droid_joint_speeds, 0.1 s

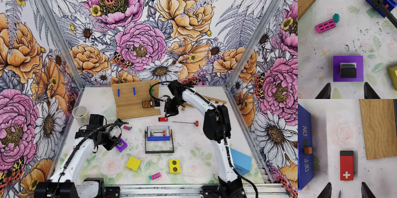R joints 23 135 119 -65 -20 -65, 430 -52 77, 1 38 -93, 100 0 1, 39. L joints -1 65 41 -43 19 38, 241 242 104, 36 -33 -87, -69 -73 -1, 44. Camera -134 67 880, 65 -1 -76, -1 -100 0

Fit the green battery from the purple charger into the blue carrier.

[0.00, -0.09, -0.14, 0.12, -0.14, -0.03, 0.57, 0.00, 0.00, 0.00, -0.02, 0.01, 0.00, 0.52]
